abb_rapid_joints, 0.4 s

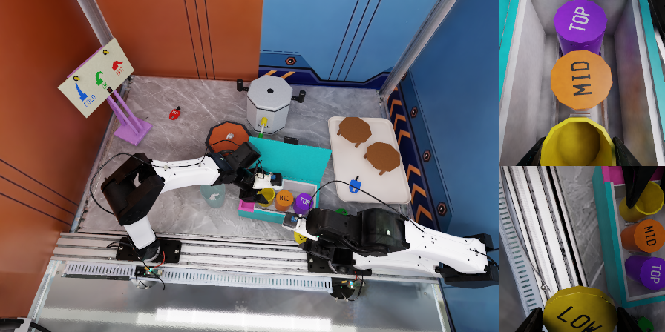R joints 81 40 52 -79 6 4, 41 -167 178, 19 38 -90, 96 -26 9, 59. L joints -50 101 59 -17 30 38, 197 -61 74, -8 -66 -74, -99 12 0, 56. Camera -141 -9 913, 46 1 -89, 6 -100 2
T_ROB_R: MoveAbsJ [80.9,39.5,51.9,-78.5,6.5,4.0], vmax, fine, tool0;
T_ROB_R: g_MoveTo 58.5;
T_ROB_L: MoveAbsJ [-50.2,100.7,59.5,-17.1,29.8,37.9], vmax, fine, tool0;
T_ROB_L: g_MoveTo 55.8;

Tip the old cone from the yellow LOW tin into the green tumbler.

T_ROB_R: g_MoveTo 55.0;
T_ROB_L: MoveAbsJ [-50.4,102.0,57.9,-14.1,29.7,37.8], vmax, fine, tool0;
T_ROB_L: g_MoveTo 49.7;
